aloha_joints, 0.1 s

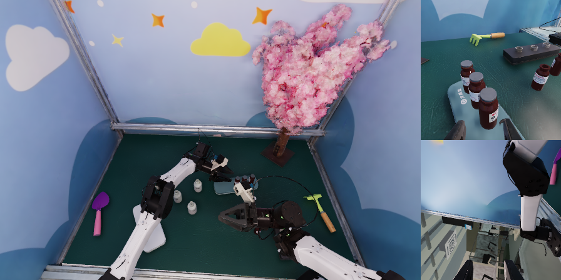R joints 31 64 22 55 -61 92, 172 -41 278, 0 99 11, 13 11 -99, 31. L joints -26 163 141 -36 77 56, 445 -98 69, -33 -93 -19, -94 33 3, 39. Camera -56 -1 860, 68 0 -73, -1 -100 0
[-0.453, 2.851, 2.457, -0.620, 1.342, 0.982, 0.42, 0.541, 1.112, 0.382, 0.955, -1.059, 1.614, 0.34]

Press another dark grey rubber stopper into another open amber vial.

[-0.402, 2.668, 2.372, -0.802, 1.213, 1.128, 0.43, 0.541, 1.112, 0.382, 0.955, -1.059, 1.614, 0.34]
